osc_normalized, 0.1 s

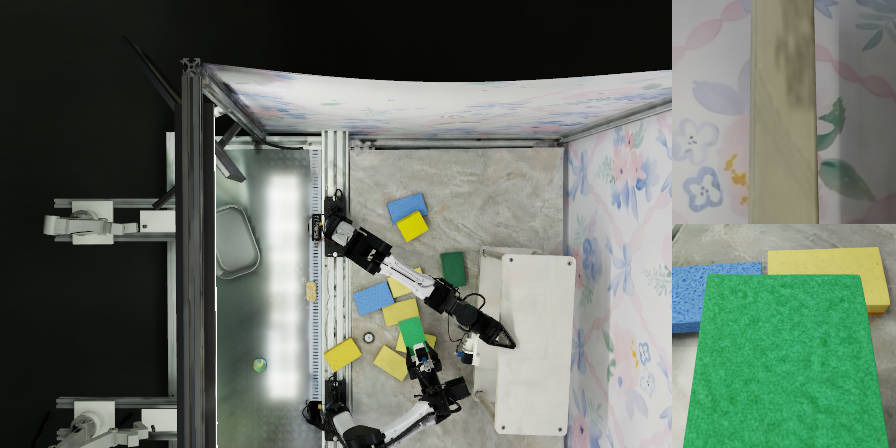R 253 -63 134, -24 75 -62, 95 30 0, 55. L 481 -10 343, 83 -56 0, 0 -1 -100, 26. Camera 5 357 2005, 0 -2 -100, 100 0 0

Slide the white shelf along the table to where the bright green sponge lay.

[0.000, 0.000, 0.000, 0.000, 0.000, 0.000, 0.69, 0.001, 0.002, -0.007, 0.004, 0.002, 0.006, -0.29]
